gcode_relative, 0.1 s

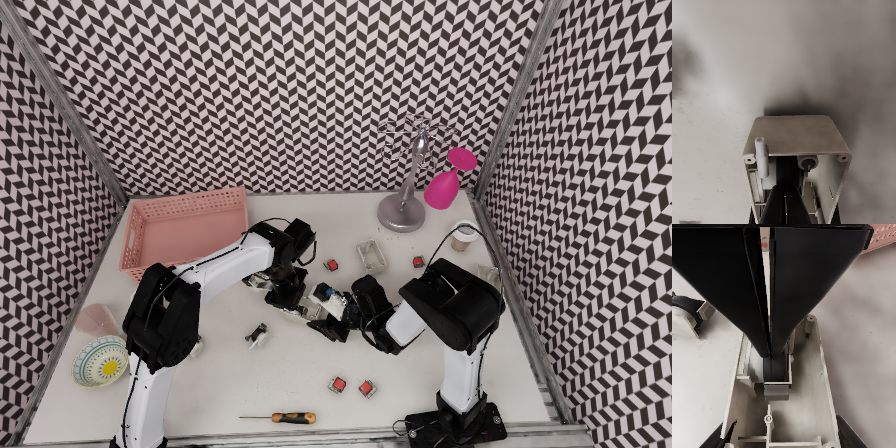R 284 -46 30, 42 78 -46, 88 -47 1, 56. L 304 4 55, -5 -12 -99, 88 -47 1, 0. Camera -147 -36 874, 64 -9 -76, -14 -99 0

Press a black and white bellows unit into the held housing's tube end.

T1 G91 G1 X-0.3 Y-0.2 Z0.1 A0.0 B0.0 C0.0 S15.4
T2 G91 G1 X3.7 Y9.2 Z12.8 A-0.9 B-0.1 C-4.7 S0.0
